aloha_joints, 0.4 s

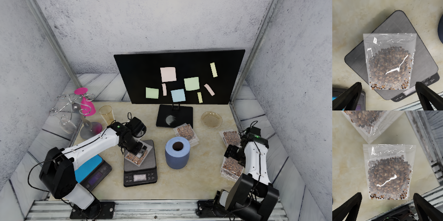R joints -29 72 54 -64 0 5, 195 -416 112, 12 -7 -99, -56 -83 -1, 86. L joints -37 92 71 -59 -2 -7, 264 117 114, 16 -7 -98, -49 -87 -2, 87. Camera -132 -55 882, 66 0 -75, -1 -100 -1
[-0.640, 1.605, 1.236, -1.037, -0.029, -0.121, 1.00, -0.507, 1.256, 0.942, -1.121, 0.001, 0.080, 0.99]

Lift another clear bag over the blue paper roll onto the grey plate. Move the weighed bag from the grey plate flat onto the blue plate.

[-0.644, 1.605, 1.247, -1.035, -0.018, -0.125, 1.00, -0.506, 1.250, 0.947, -1.117, 0.016, 0.084, 1.00]
